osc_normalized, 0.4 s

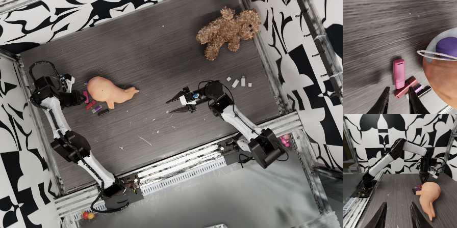R 253 -52 268, 0 100 0, 100 0 -1, 34. L 451 329 35, -6 -40 -91, -16 -90 41, 28. Camera 172 -28 1389, 5 -1 -100, -34 -94 0

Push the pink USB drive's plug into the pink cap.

[0.000, 0.000, 0.000, 0.000, 0.000, 0.000, 0.24, -0.198, 0.030, 0.367, 0.009, -0.006, 0.000, 0.24]
